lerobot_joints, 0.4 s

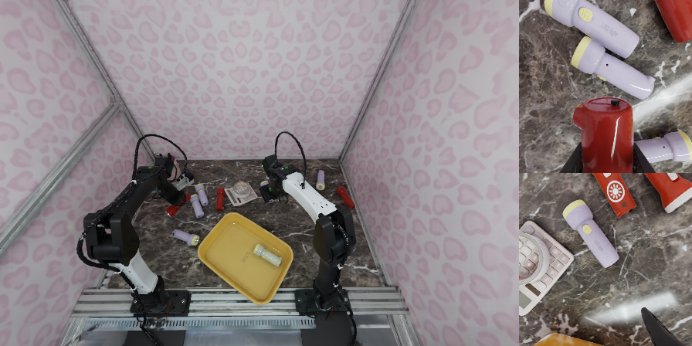R joints 26 105 94 -60 2 2, 382 -123 152, 27 12 -96, 41 -91 0, 61. L joints -1 102 86 -64 7 34, 368 285 128, 15 -12 -98, -56 -83 2, 37. Camera -98 -65 898, 63 -1 -77, -1 -100 0
{"right_j1.pos": 25.7, "right_j2.pos": 105.3, "right_j3.pos": 94.0, "right_j4.pos": -60.2, "right_j5.pos": 1.6, "right_j6.pos": 2.0, "right_grip.pos": 66, "left_j1.pos": -0.8, "left_j2.pos": 101.8, "left_j3.pos": 85.8, "left_j4.pos": -64.3, "left_j5.pos": 6.6, "left_j6.pos": 34.2, "left_grip.pos": 39}

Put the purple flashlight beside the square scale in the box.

{"right_j1.pos": 22.0, "right_j2.pos": 119.6, "right_j3.pos": 101.7, "right_j4.pos": -52.4, "right_j5.pos": 2.4, "right_j6.pos": 6.8, "right_grip.pos": 66, "left_j1.pos": -0.8, "left_j2.pos": 101.8, "left_j3.pos": 85.8, "left_j4.pos": -64.5, "left_j5.pos": 6.6, "left_j6.pos": 34.2, "left_grip.pos": 0}
